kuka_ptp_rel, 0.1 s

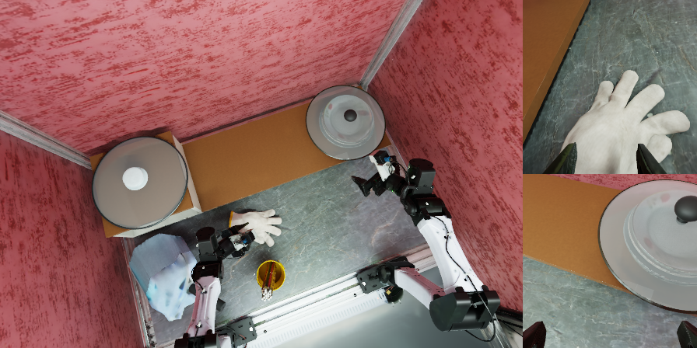R joints -17 75 53 -23 -30 -24, 364 -333 196, 74 27 -62, 34 -94 -1, 97. L joints -11 93 41 2 48 57, 316 110 89, 26 -81 -53, -96 -17 -22, 46. Camera 250 77 1064, 25 -8 -97, -34 -94 -1

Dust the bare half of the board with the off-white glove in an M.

R: GRIP(96.9)
L: PTP_REL {A1 -0.37, A2 1.25, A3 -0.46, A4 1.56, A5 -0.20, A6 -0.43}
L: GRIP(46.3)
